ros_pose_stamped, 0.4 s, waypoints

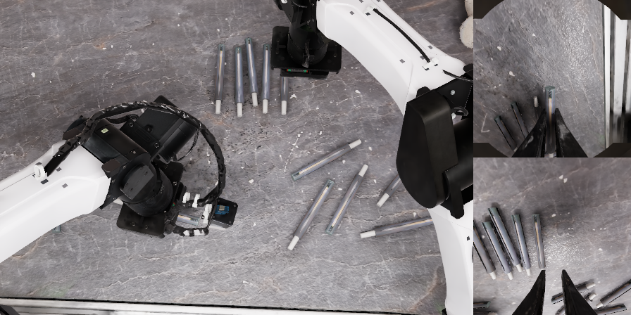R 424 -101 64, 8 -4 -100, -10 -99 3, 24. L 192 106 70, -5 -19 -98, -96 27 0, 13. Camera 6 13 838, 33 -1 -94, -2 -100 0
right_pose: {position: {x: 0.4244, y: -0.1007, z: 0.0637}, orientation: {x: 0.998, y: -0.050, z: 0.042, w: 0.019}}
right_gripper: {position: 0.0240}
left_pose: {position: {x: 0.1921, y: 0.1058, z: 0.0695}, orientation: {x: 0.601, y: -0.793, z: 0.058, w: 0.078}}
left_gripper: {position: 0.0130}

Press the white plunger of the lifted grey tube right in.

right_pose: {position: {x: 0.3747, y: -0.0966, z: 0.1000}, orientation: {x: 0.963, y: -0.167, z: 0.203, w: -0.055}}
right_gripper: {position: 0.0000}
left_pose: {position: {x: 0.2361, y: 0.1074, z: 0.0778}, orientation: {x: 0.862, y: -0.506, z: 0.006, w: 0.037}}
left_gripper: {position: 0.0000}
